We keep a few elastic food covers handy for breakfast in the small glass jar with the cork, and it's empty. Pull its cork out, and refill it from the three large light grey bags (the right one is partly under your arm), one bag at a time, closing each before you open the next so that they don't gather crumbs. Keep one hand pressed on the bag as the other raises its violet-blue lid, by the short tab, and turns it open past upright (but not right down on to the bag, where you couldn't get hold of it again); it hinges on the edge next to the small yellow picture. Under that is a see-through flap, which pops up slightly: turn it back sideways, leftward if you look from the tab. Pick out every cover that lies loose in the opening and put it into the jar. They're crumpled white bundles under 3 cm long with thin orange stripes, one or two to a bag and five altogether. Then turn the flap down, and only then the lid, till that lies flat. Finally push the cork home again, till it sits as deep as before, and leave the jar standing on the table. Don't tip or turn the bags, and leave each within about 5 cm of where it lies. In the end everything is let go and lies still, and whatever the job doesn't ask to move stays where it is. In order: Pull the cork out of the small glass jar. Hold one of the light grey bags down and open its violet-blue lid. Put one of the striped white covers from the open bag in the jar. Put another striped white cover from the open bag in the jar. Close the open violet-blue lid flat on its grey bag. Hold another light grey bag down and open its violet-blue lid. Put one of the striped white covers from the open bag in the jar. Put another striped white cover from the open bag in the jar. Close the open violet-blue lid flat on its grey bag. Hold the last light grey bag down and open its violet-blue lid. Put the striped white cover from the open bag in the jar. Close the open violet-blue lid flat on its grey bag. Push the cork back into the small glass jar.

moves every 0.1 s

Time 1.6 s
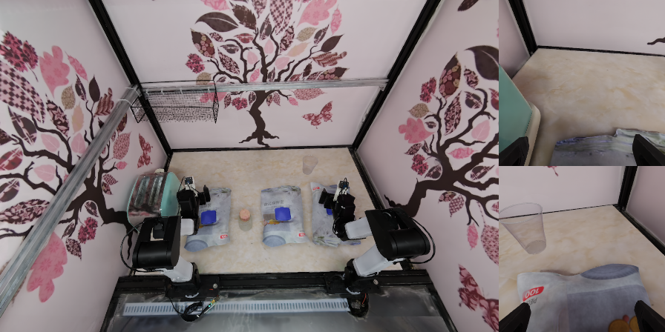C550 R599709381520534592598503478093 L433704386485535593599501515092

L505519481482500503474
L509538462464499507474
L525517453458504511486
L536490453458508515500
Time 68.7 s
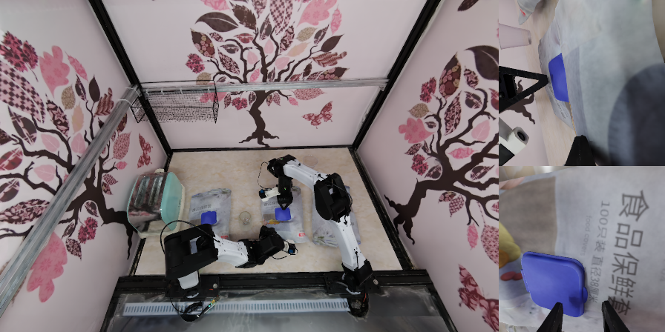C550 R538722367501596472499528596035 L524717339536556575483583447000

R498503493 L499505498
R498502494 L499505498
R498502493 L499505498
R499502493 L499505498
R499501494 L498505498
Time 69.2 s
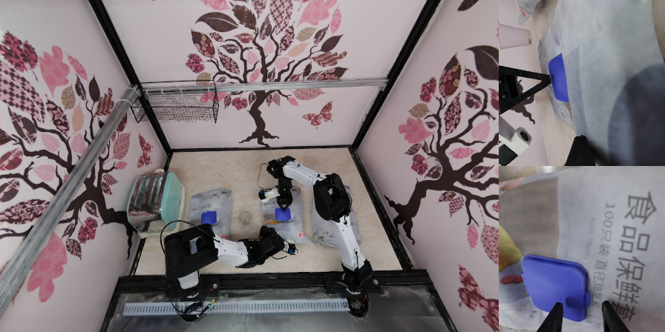C550 R538723367502596471499529596035 L524717339536556575483583447000

R499499496 L499505498
R499499497 L499505498
R499499497 L498505498
R499499497 L499504498
R499499497 L499504498
R500499498 L499505498
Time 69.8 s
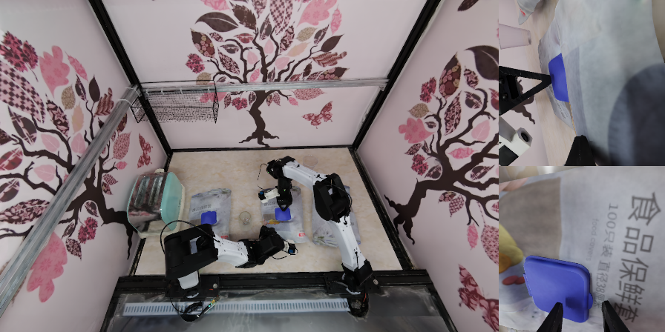C550 R538723366502596471499529596035 L524717339536556575483583447000

L499505498
L498505498
L499505498
R499503500 L499505498
R499506500 L499505498
R499507498 L499505498
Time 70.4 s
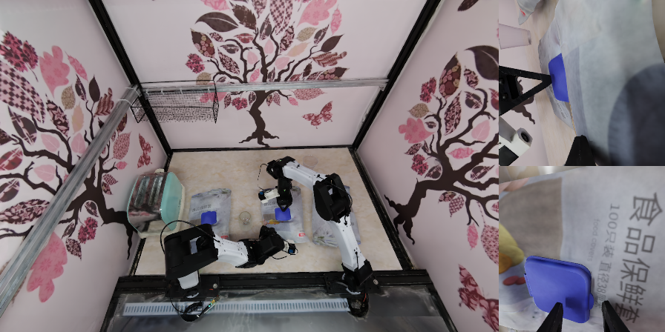C550 R538723366502596471499529596035 L524717339536556575483583447000

R499507496 L498505498
R499508493 L498505498
R499508491 L499505498
R500507490 L499505498
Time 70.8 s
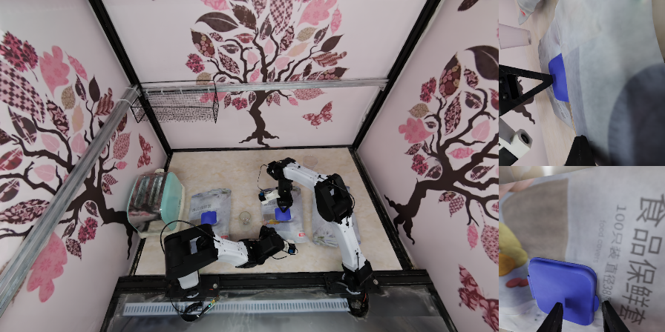C550 R537723364501596472498528596035 L524717339536556575483583447000

R500507490 L498505498
R501505489 L499505498
R503504485496500498500 L499505498
R503498484495500497500 L498505498
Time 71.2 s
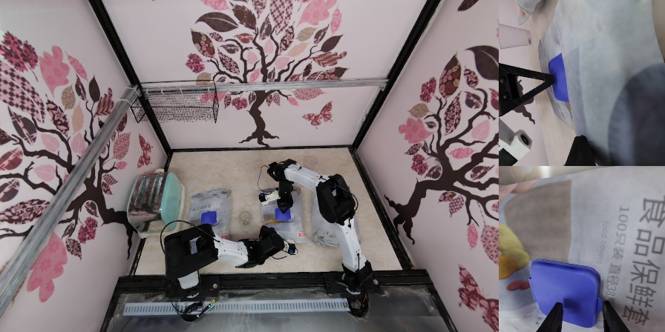C550 R537723364500597475499525597036 L524717339536556575483583447000

R503492482494499497500 L499505498
R505486481493499496500 L499505498
R506479479493498496500 L499505498
R504480494494499498500 L498505498
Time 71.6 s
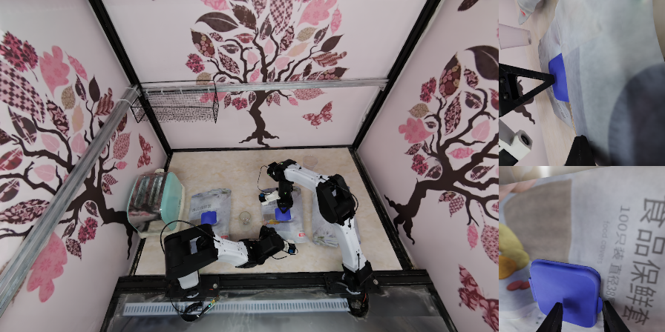C550 R538723364501597475499525597036 L524717339536556575483583447000

R502480510496500499500 L498505498
R500489515497501500500 L498505498
R500505519 L498505498
R504516504497500498500 L498504498
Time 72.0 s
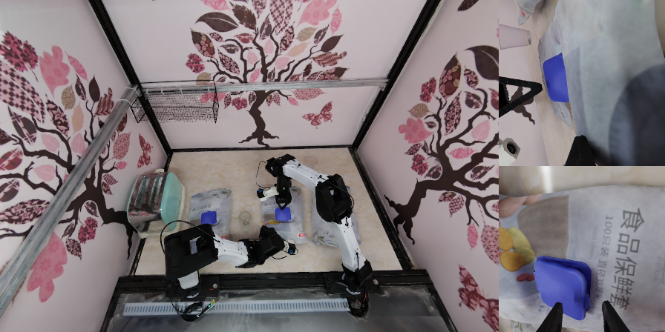C550 R536720366500596473499527596036 L524717339536556575483583446000

R505517496497499498500 L498504498
R505508490 L498504498
R503501488499500500500 L498504498
R502490489 L498504498
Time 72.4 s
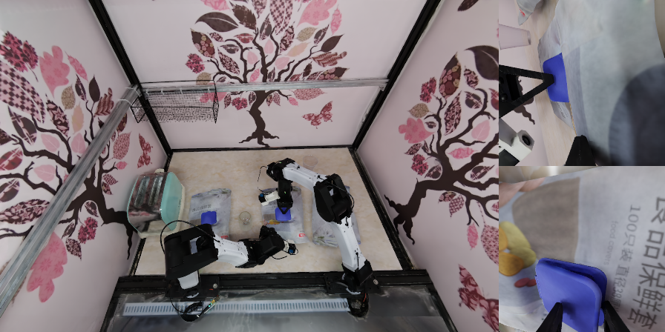C550 R538723362502595470499530595036 L524717339536556575483583446000

R500484487 L498504498
R500477483 L498504498
R500472478 L498504498
R499472474499500500500 L498504498
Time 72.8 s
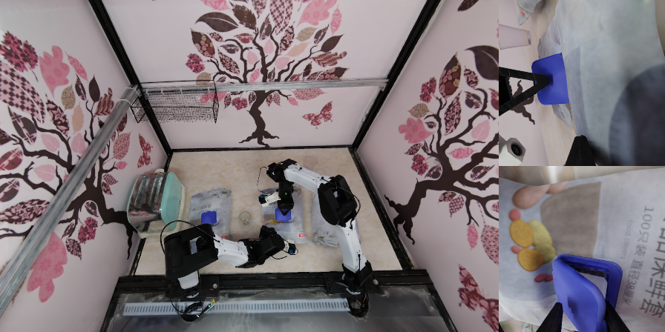C550 R537719358502596471499529596036 L524717339536556575482583446000

R500475475 L498504498
R501477477 L498504498
R501479477502502501500 L498504498
R500483475502502501500 L498504498
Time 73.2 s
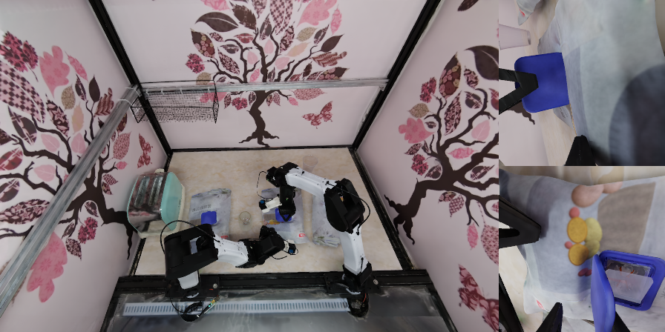C550 R538714348503595469498531595036 L524717339536556575482583446000

R498486476503502502500 L498504498
R497491479503501502500 L498504498
R497495483504501502500 L498504498
R501496487502502500500 L494496497498501504500
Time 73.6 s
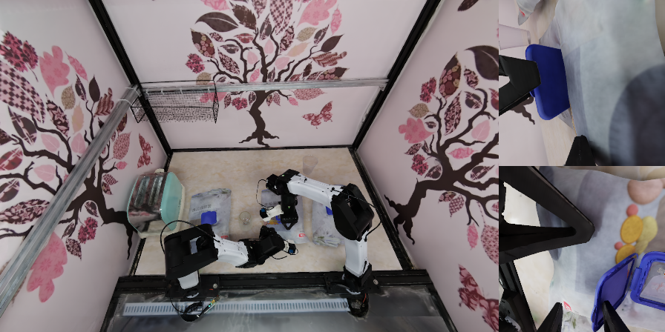C550 R539713338505595468498532595036 L524717339536556574482582446000

R504496489500503499500 L491488496497501507500
R503484504503510497500 L495473497498501504500
R501473516507516495500 L500458501501500499500
R496471524511525490500 L504459505504498495500
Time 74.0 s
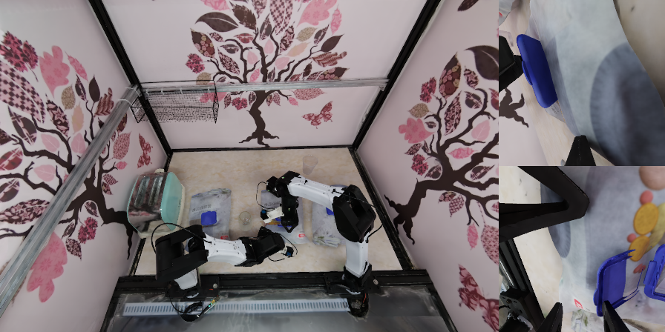C550 R539711337506595468508532595036 L520718335532567568471575440000

R494474529514533485500 L511458510507497490500
R496485528515539481500 L514459514509496487500
R499495526514543478500 L517457515510496485500
R500502526515545477500 L519455517511496484500
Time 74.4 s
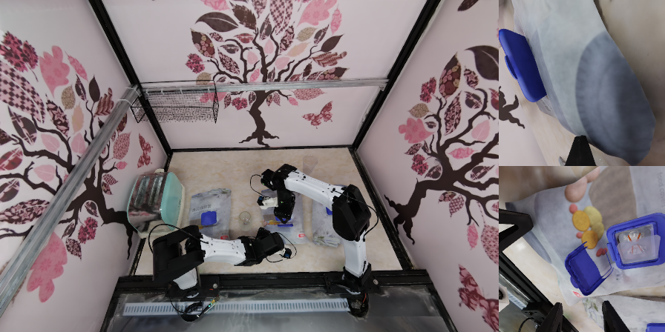C550 R536707344511597478543515589036 L519718334529570565467572438000

R500503528517546478500 L520455517511496484500
R499503529519546479500 L519458516511496485500
R499504529521546481500 L515468514510496487500
R499506529523546482500 L510480510507497491500
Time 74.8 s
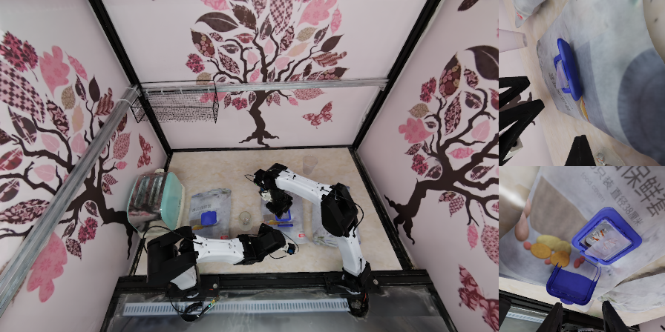C550 R534708350520597484574496567036 L522710336534563570475577442000

R500508528524546482500 L506489507505498494500
R499510527525544484500 L505493504503499496500
R499512527525541485500 L503496502
R497512526523534489500
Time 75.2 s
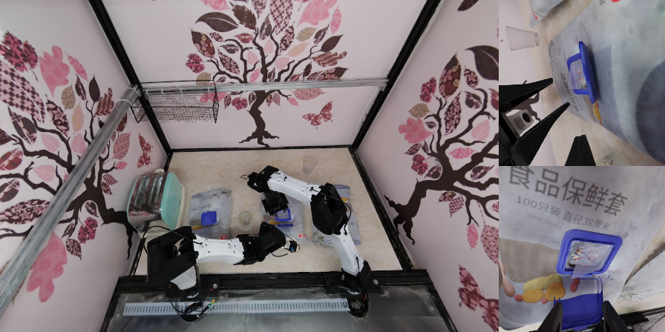C550 R533713354530595491592473529036 L524707338536558573480581445000

R494512527521527492500
R497515522516517494500 L500502499
R499520518512510496500 L499503499
R504519516508505497500 L499503499
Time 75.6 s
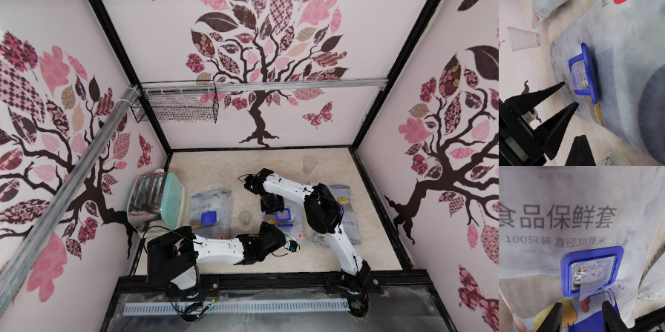C550 R531718357535594495594465506036 L524707338536558573481581445000

R509518515506503497500 L499502499
R513513514505502496500 L499502499
R516509513505502496500 L499502499
R514504513506501497500 L499503499
